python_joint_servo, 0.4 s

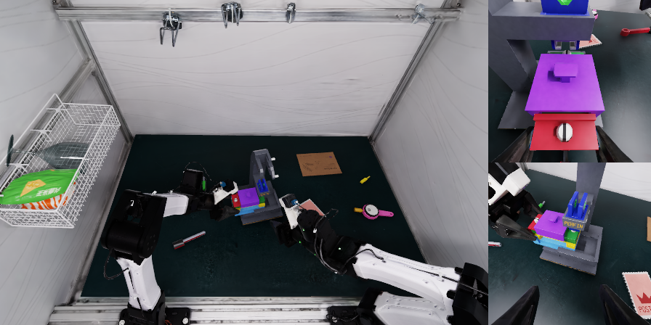R joints 48 66 30 3 15 10, 260 -74 138, 72 44 -53, 52 -86 -1, 65. L joints -14 107 52 5 52 44, 358 80 67, 19 -86 -48, -98 -21 -1, 66. Camera -121 56 877, 64 -1 -77, -1 -100 1
right.servo_j([0.843, 1.155, 0.528, 0.051, 0.253, 0.168])
right.gripper.move(0.065)
left.servo_j([-0.251, 1.868, 0.913, 0.083, 0.901, 0.775])
left.gripper.move(0.066)

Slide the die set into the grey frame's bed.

left.servo_j([-0.293, 1.891, 0.941, 0.112, 0.871, 0.721])
left.gripper.move(0.052)
